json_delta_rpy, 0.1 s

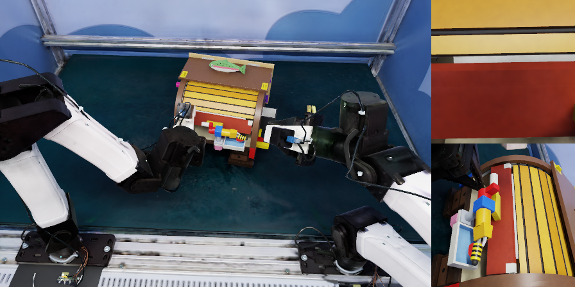R 184 -139 204, 55 77 -33, 64 -14 75, 27. L 270 48 102, 94 -18 -28, -20 -98 -3, 0. Camera -296 -34 686, 67 3 -74, 4 -100 0

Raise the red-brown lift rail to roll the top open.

{"right": {"position": {"x": -0.6, "y": 0.9, "z": 0.0}, "rotation": {"roll": -0.1, "pitch": -0.1, "yaw": 0.2}, "grip": 0.29}, "left": {"position": {"x": 0.6, "y": -0.6, "z": 2.5}, "rotation": {"roll": 0.0, "pitch": 0.3, "yaw": 0.0}}}
